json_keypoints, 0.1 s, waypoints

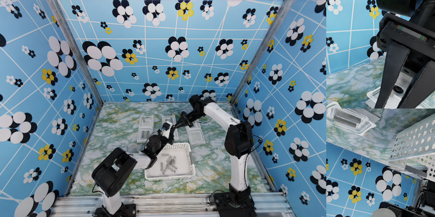R 384 -54 181, -15 80 -58, -88 -37 -29, 12. L 365 -30 197, 73 -69 1, -69 -73 4, 11. Camera -74 84 878, 66 -7 -75, -10 -99 1
{"right": {"points": [401.3, -150.8, 250.5, 397.7, -48.5, 185.9, 369.6, -60.1, 176.8]}, "left": {"points": [278.1, 52.0, 196.3, 354.9, -41.5, 197.5, 375.9, -19.3, 196.3]}}

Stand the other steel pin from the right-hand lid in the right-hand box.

{"right": {"points": [401.8, -156.6, 254.1, 406.9, -50.7, 192.4, 361.6, -69.6, 177.5]}, "left": {"points": [277.5, 53.1, 197.7, 358.0, -36.5, 197.9, 371.7, -21.9, 197.1]}}
